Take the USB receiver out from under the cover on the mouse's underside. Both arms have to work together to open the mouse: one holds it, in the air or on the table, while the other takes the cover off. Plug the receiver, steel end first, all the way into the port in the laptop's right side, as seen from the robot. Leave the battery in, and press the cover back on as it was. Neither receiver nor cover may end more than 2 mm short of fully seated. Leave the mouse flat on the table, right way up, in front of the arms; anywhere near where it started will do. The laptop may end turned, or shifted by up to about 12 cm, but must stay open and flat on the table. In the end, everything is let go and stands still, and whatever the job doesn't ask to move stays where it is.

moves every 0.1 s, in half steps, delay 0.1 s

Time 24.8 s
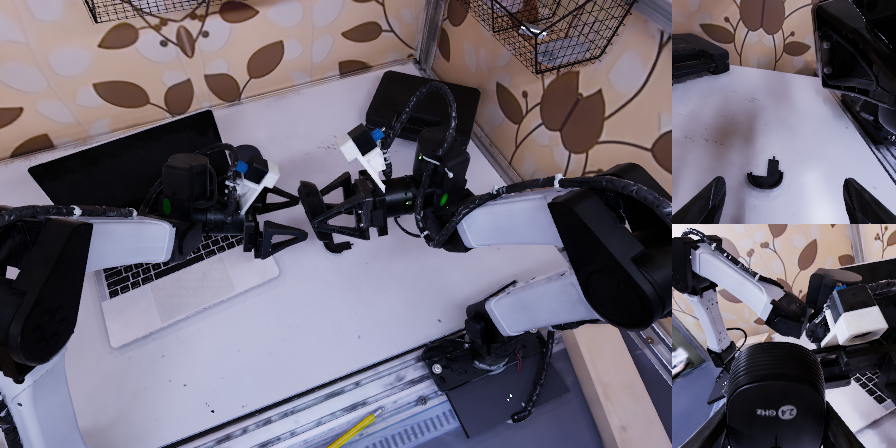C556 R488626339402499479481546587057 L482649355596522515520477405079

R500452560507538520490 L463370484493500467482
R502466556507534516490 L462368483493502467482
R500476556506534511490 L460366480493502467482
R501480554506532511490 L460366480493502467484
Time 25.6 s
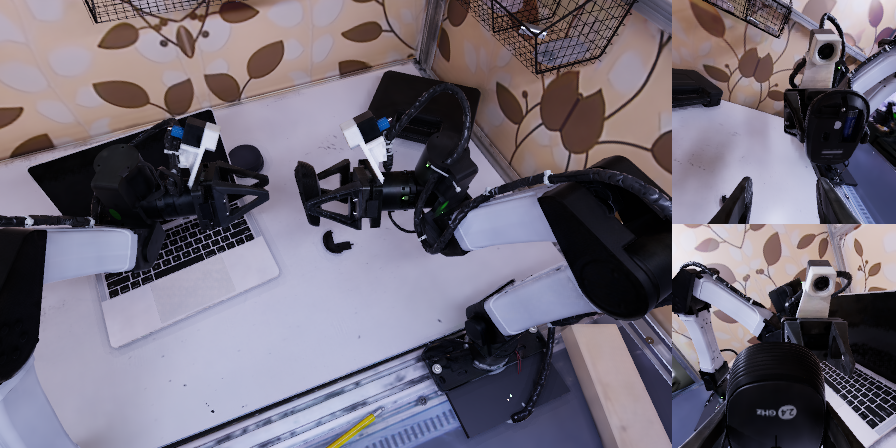C556 R486620343401491490487542590057 L472626352599499515513457410043

R501498520499510502490 L487414484504500484500
R500500511 L500430489504500489500
R499502504 L514444492507498492500
L519450495509498493500
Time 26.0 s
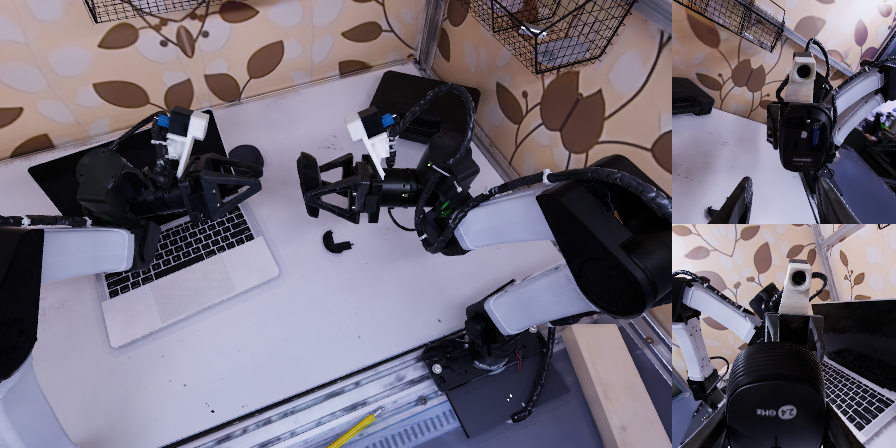C556 R487619346401489496491542590057 L470620351599494514509454412043

L520450497511496494500
L523448500511496494500
L524448505511494494500
L523446507511494494500
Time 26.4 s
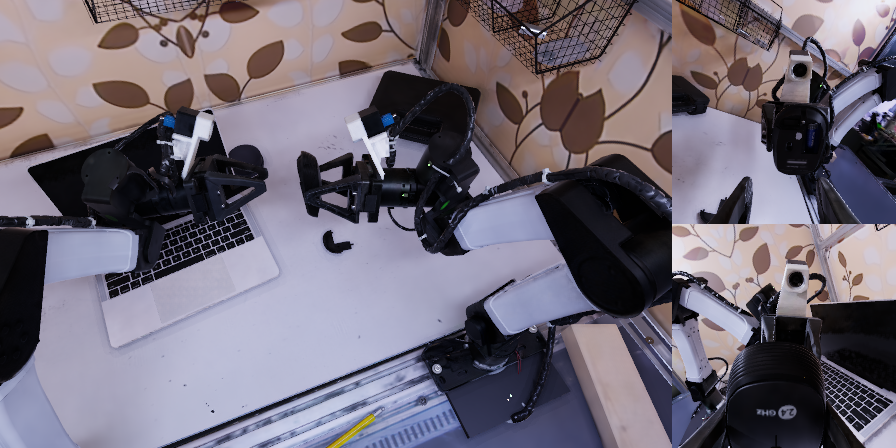C556 R487619346401489496492542590057 L473620350599493512508453412043

L518448509511492494500
L512448509513492494500
L508450507513492494500
L506450507513492494500
